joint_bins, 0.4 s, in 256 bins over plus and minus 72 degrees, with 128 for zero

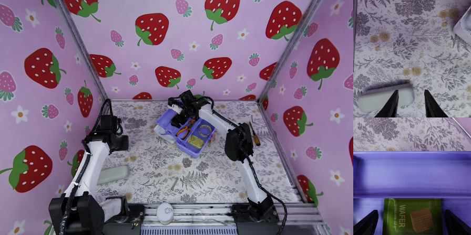R joints 34 137 126 -47 -13 -19, 475 48 126, 32 47 -82, 82 -57 0, 91. L joints 4 69 58 -54 0 0, 278 324 171, 42 3 -91, 7 -100 0, 38. Camera -124 53 877, 63 0 -78, -1 -100 0

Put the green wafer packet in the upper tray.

128 128 128 128 128 128 255 128 128 128 128 128 128 106
